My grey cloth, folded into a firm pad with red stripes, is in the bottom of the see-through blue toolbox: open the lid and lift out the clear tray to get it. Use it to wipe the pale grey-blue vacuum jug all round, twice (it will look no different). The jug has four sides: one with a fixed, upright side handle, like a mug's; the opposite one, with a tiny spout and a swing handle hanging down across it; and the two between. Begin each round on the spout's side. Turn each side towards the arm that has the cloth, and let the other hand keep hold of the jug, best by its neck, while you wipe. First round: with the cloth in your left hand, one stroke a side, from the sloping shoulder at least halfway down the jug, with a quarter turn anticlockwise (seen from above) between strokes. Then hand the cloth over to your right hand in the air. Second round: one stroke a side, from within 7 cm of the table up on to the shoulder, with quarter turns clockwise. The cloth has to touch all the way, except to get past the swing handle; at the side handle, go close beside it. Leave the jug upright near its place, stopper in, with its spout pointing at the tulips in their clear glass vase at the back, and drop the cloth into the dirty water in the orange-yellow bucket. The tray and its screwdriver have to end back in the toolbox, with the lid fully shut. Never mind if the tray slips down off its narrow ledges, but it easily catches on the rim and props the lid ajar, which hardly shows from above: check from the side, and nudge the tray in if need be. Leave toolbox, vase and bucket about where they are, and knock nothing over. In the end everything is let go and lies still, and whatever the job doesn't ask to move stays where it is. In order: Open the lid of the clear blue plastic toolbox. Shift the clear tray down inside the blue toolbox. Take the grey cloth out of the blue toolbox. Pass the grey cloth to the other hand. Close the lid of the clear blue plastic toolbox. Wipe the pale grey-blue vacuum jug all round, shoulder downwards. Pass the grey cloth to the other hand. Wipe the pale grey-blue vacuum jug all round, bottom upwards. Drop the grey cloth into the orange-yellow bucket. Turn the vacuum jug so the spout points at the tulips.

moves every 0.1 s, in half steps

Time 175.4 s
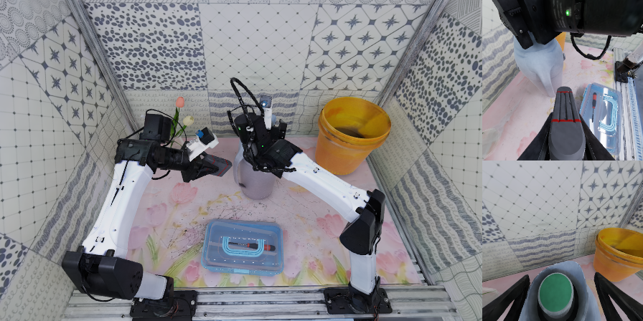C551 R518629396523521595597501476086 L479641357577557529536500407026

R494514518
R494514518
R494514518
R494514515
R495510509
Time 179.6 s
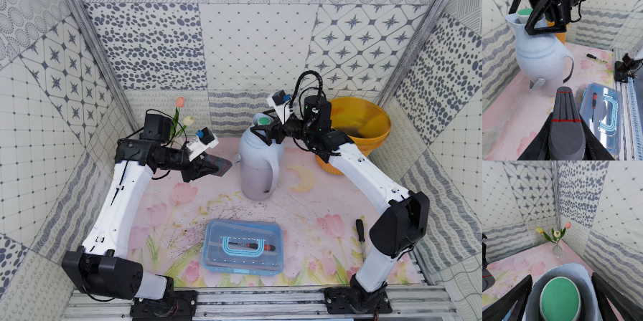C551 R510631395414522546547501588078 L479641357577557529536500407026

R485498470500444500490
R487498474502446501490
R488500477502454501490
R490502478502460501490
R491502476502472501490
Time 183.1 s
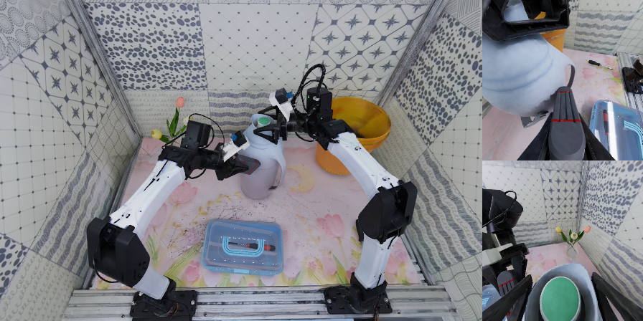C551 R509631393404519520521500598078 L502654367581552527531502405026

R494514494 L487574539514486504490
R495514493 L486580540515486506490
R495514493499496495490 L486576545518484506490
R495514493499496495490 L486568545517486503490
R495512493499496495490 L486574540514488504490
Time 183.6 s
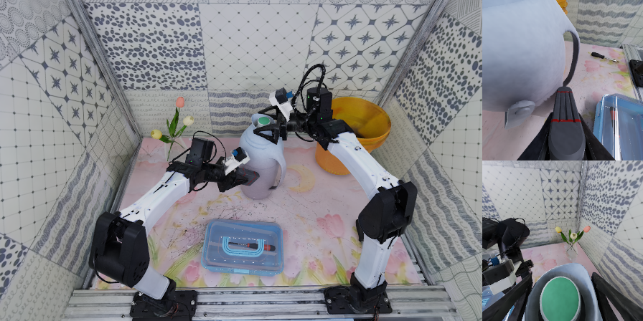C551 R509631393404519521521500598078 L502670367581553527531501405026

R495512493 L486580536511490504490
R495512493 L485582533509490505490
R495512493 L485572514500496507490
R496512495 L488556497494502506490
R498512496 L481528468496504507490
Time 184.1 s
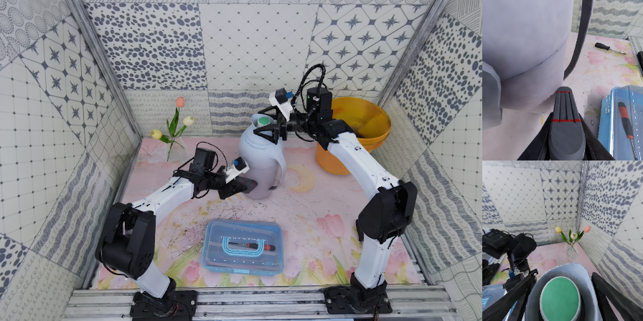C551 R509631393404519520521500598078 L501683368579555526532499405026

R498512496 L477516440494504506490
R498512499 L455496430492506507490
R498512499 L437468438495506504490
R497512501 L430456450496506502490
R499502509498510496490 L431454451496506500490
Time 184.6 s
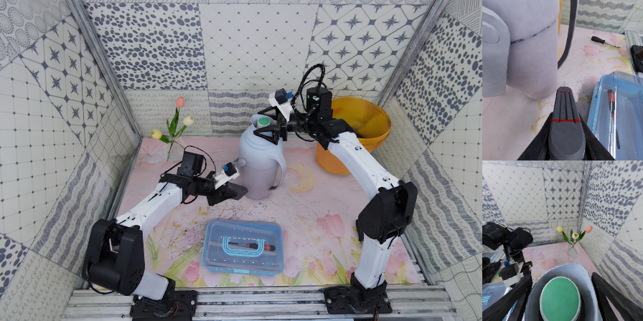C551 R509630392404520519519499598078 L491681360577559524532497405026

R502492520498520499490 L438448448494506499490
R504486525497526501490 L446444450496506495490
R507486527497536501490 L459428462496504495490
R509482524501542503490 L474418473496502495490
R507480520502544504490 L485416482495502497490
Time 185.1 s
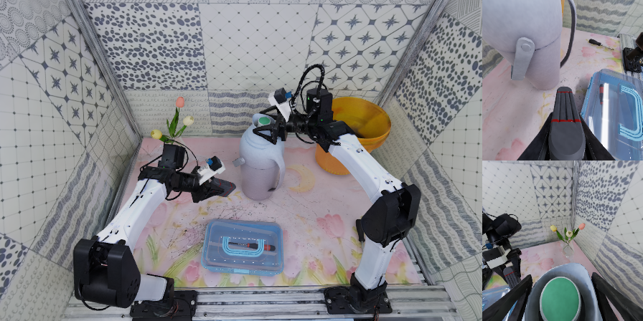C551 R510631393407522530531501595078 L481668357576559526534498406026

R508480523504548505490 L489416482493500496490
R510482527504550505490 L492416482492500498490
R512482530504550505490 L495424481490500497490
R515482534503550506490 L495426485493500496490
R520484537505548507490 L494438490493500496490
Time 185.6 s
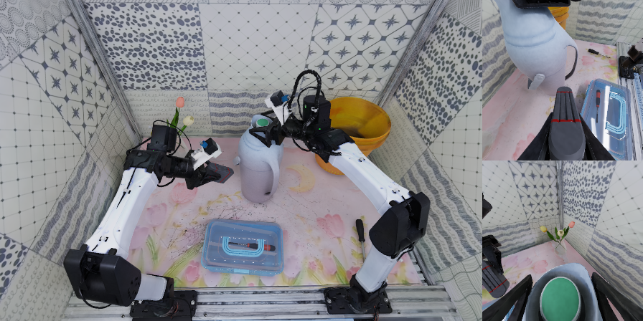C551 R509631392415524547548501588078 L480650358576558529535502406026

R522484538505546507490 L495446493495500497490
R524484539506542506490 L498454492496500495490
R525484540506540506490 L499466490496500495490
R531486541506548506490 L499484490493500496490
R536486542506560506490 L498496492492502498490
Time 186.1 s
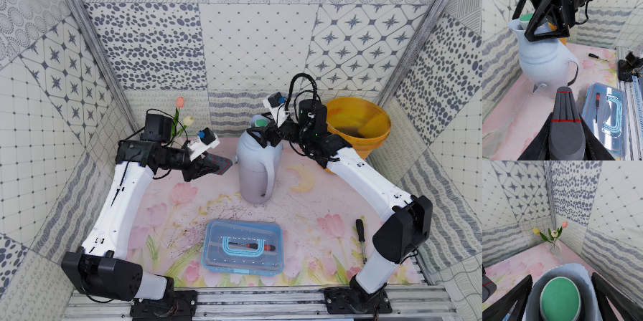C551 R508631392421524557559502581078 L479641358576557531535504406026

R540486542506570506490 L500502493490502497490
R546486545506576506490 L500502493493502496490
R553488547506578506490 L501502491495502497490
R559488546506580506490 L501500491496502495490
R563490546507580504490 L501498494
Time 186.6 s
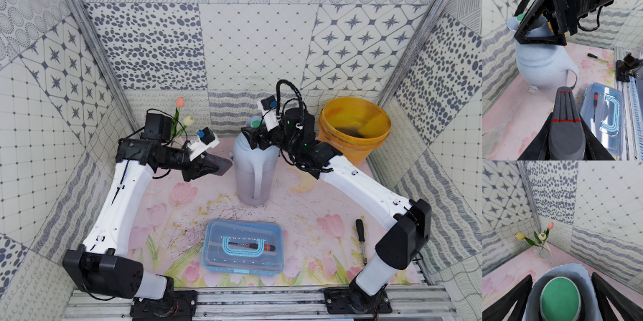C551 R506631392440524576579502562078 L479641358577557530535501406026

R569490545507582504490 L501500494
R572490544507584504490 L502500497
R578490545505586503490
R581490544505588503490
R583492541506588501490
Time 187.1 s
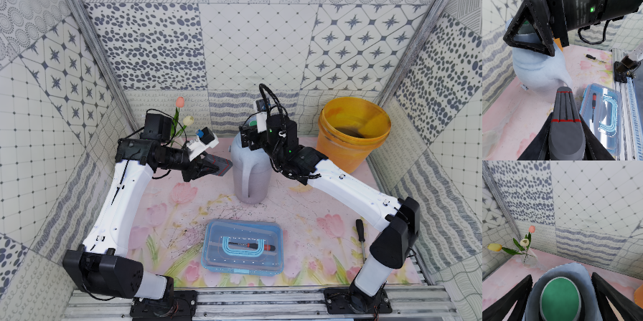C551 R507631393466523591594501535078 L479641357578556529534500406026

R580492533504584500490
R575494525504580500490
R569494521504576500490
R564496517504572500490
R558498515504564500490
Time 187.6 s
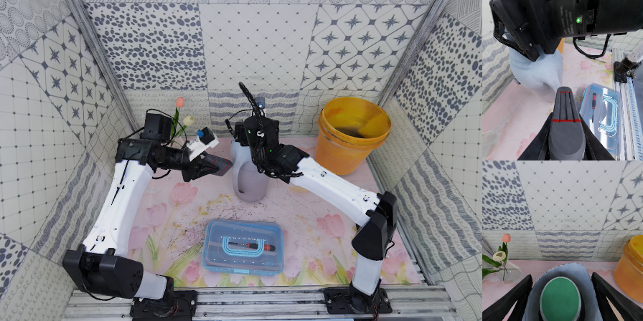C551 R508631396496523597600501504078 L479641357578556529534500406026

R556498512503556502490
R554498511503544502490
R553498508503536502490
R552498507503530502490
R545498506503526502490
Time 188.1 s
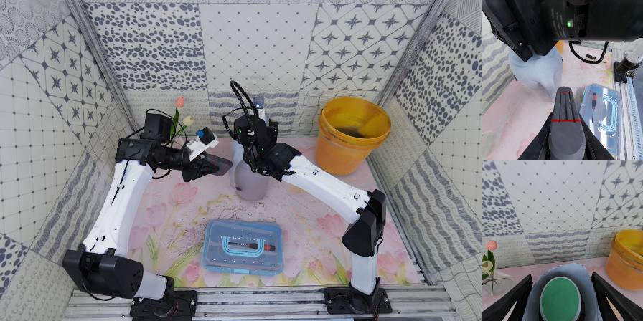C551 R510631396508522597600502492078 L479641357578556529534500406026

R542498508503522499490
R540498507503520499490
R535498507503518499490
R529498505501516498490
R523500504501512498490
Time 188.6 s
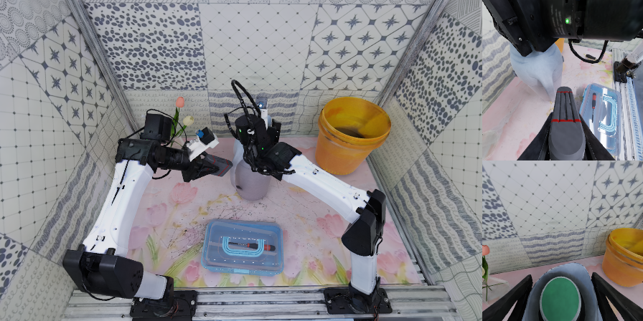C551 R513631397514521597599503485078 L479641357578556528534500406026

R519500504501508498490
R512500503
R508500502
hold
hold
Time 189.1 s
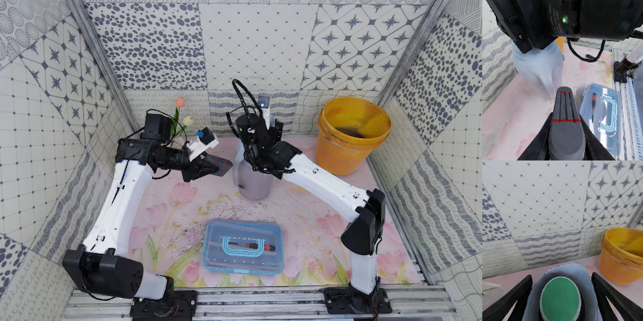C551 R515631397518521596598502482078 L479641357578556528534500406026

hold
hold
R497500501
R496500502
R495500504
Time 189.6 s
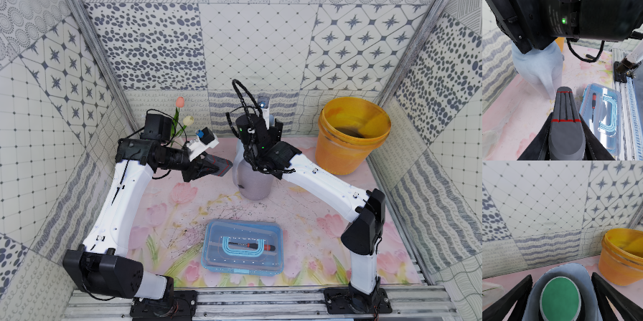C551 R515631398518521596598502482078 L479641357578556528534500406026

R494500506
R494496506498498499490
R494492506
R494488506500498500514
R495480504503498499509
R498456503510500499507
R492428502519500507500
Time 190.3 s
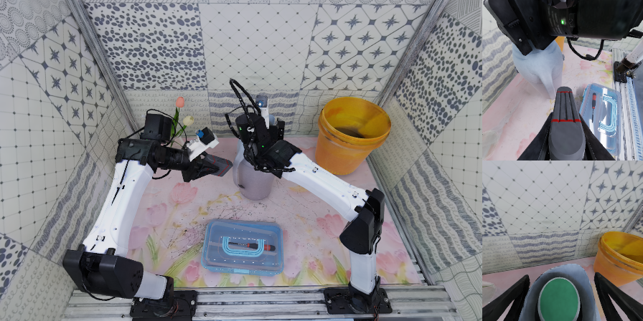C551 R516631398520521596598493481086 L479641357578556528534500406026

R483408485526496511500
R472388468534492517500
R466378459539488525500
R482376455535472532500
R506368455529456538500
